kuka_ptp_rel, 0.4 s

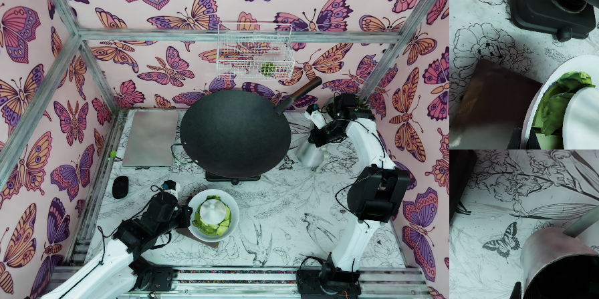R joints -4 117 108 -62 -17 -30, 472 -290 160, 33 28 -90, 49 -87 -9, 5. L joints -34 42 24 -28 3 -40, 198 158 114, 54 -44 -72, -6 -87 48, 5. Camera -92 47 937, 55 0 -84, 2 -100 2

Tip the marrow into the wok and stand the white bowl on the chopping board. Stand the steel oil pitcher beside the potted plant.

R: PTP_REL {A1 0.12, A2 -0.97, A3 -4.91, A4 4.71, A5 0.34, A6 0.03}
R: GRIP(0.0)
L: PTP_REL {A1 -0.07, A2 0.16, A3 0.18, A4 0.10, A5 0.04, A6 -0.31}
L: GRIP(0.0)
